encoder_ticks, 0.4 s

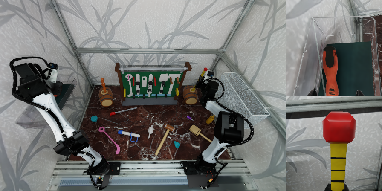R joints -11 104 70 35 -4 4, 554 -388 290, 99 -10 1, -10 -99 -6, 11. L joints 41 98 134 -75 12 40, 333 541 419, 70 33 -63, 8 -92 -39, 41. Camera -116 67 883, 64 -1 -77, -1 -100 1
1928,3227,2839,2451,2002,2095,11,2514,3164,3570,1198,2186,2501,41

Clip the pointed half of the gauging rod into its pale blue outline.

1928,3228,2839,2461,2002,2096,0,2514,3164,3570,1198,2186,2501,42
